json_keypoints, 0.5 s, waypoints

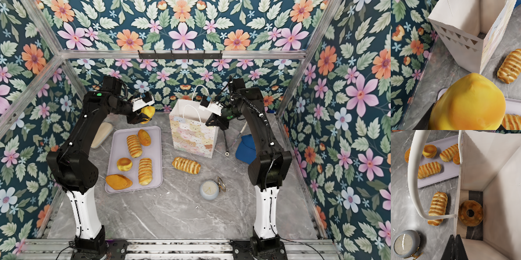R 434 -116 267, 12 68 -72, 98 -20 -2, 2. L 489 151 268, 37 -64 -68, -93 -28 -24, 50. Camera -105 -61 893, 63 0 -78, 0 -100 0
{"right": {"points": [419.6, -197.7, 353.1, 423.7, -113.5, 267.0, 444.9, -117.7, 266.6]}, "left": {"points": [444.8, 227.9, 349.5, 456.5, 141.7, 259.9, 521.2, 161.0, 276.7]}}

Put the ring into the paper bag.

{"right": {"points": [419.7, -197.7, 353.1, 424.6, -113.6, 267.0, 444.2, -117.6, 266.6]}, "left": {"points": [490.6, 165.6, 402.8, 526.1, 54.3, 372.7, 550.0, 64.5, 374.0]}}
